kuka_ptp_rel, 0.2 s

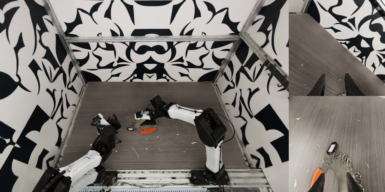R joints 40 115 79 -22 -36 -56, 309 73 89, -4 73 -68, 97 20 16, 37. L joints -26 55 10 33 -33 -47, 301 250 155, 97 10 -22, 22 -75 62, 33. Camera -128 61 899, 63 -1 -78, -1 -100 1

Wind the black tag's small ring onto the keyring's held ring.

R: PTP_REL {A1 0.00, A2 0.17, A3 0.26, A4 -0.30, A5 -0.09, A6 -0.09}
R: GRIP(37.4)
L: GRIP(33.7)
